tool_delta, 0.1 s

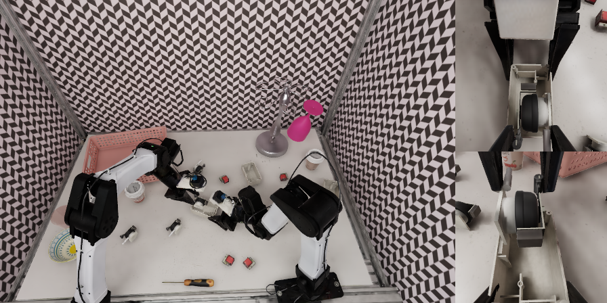R -48 844 431, -82 46 32, 36 0 93, 56. L -119 783 454, 60 77 -20, -33 1 -95, 31. Camera 874, 0 76 65, 100 0 0

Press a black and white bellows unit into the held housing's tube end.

R497499500500498501460 L503498506499499501469
